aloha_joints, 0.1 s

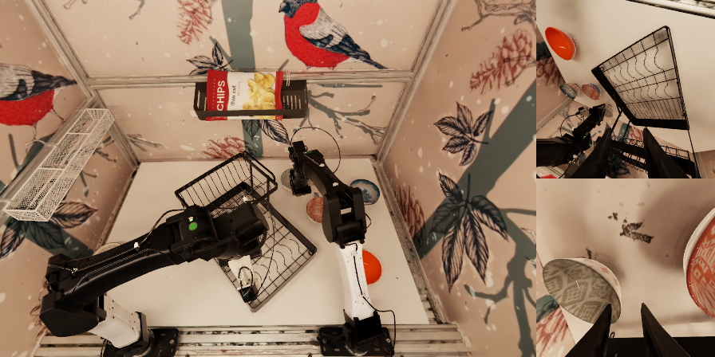R joints 14 137 121 -59 2 96, 513 -178 65, 25 3 -97, -96 -13 -25, 38. L joints -67 92 98 -72 -11 103, 173 -17 261, 32 -28 -91, -16 93 -34, 39. Camera -107 -75 882, 64 1 -77, 0 -100 -2
[-1.171, 1.605, 1.710, -1.256, -0.184, 1.792, 0.42, 0.248, 2.394, 2.115, -1.023, 0.033, 1.680, 0.40]

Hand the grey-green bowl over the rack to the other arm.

[-1.171, 1.605, 1.710, -1.256, -0.184, 1.792, 0.43, 0.246, 2.417, 2.096, -0.938, 0.030, 1.678, 0.42]
